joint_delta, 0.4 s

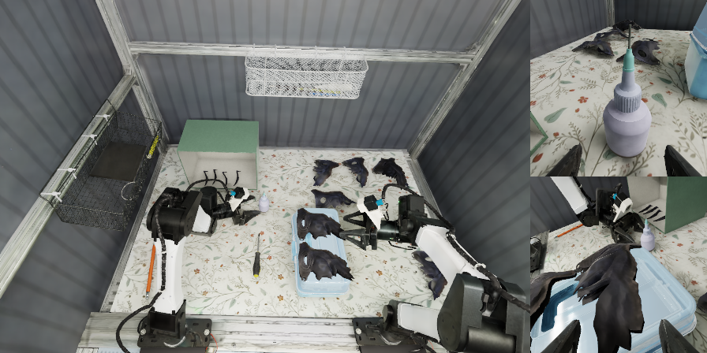R joints -13 73 41 -39 -68 -56, 253 -195 173, 30 89 -34, 90 -38 -22, 63. L joints -9 130 51 57 59 20, 416 90 36, 33 -92 -20, -94 -33 -2, 65. Camera -114 58 877, 62 -1 -78, -1 -100 1

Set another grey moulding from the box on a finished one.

R555488450642537623499 L456530533519458465501
